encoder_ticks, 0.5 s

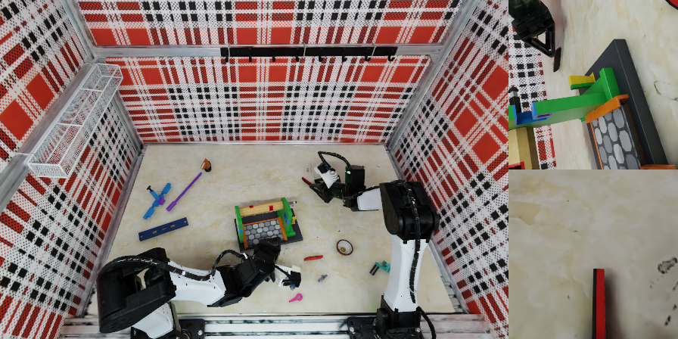R joints 3 126 64 25 -36 -25, 505 -184 29, 62 62 -49, 71 -70 2, 27. L joints -66 87 25 31 -28 68, 215 -5 92, 73 -52 -44, -42 17 -89, 53. Camera -121 64 886, 64 -1 -77, -1 -100 0
2083,3479,2772,2331,1635,1763,27,1297,3036,2338,2398,1731,2827,53

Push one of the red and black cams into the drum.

2081,3508,2770,2355,1643,1773,27,1297,3036,2338,2398,1731,2827,54
